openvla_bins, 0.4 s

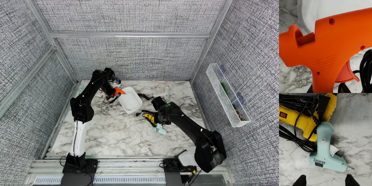R 146 191 824, 4 43 90, 99 7 -8, 46. L -220 17 956, 9 54 84, 73 54 -42, 30. Camera 881, 0 -63 -77

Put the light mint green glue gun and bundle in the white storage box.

128 128 128 128 128 128 132 147 126 128 129 103 76 0
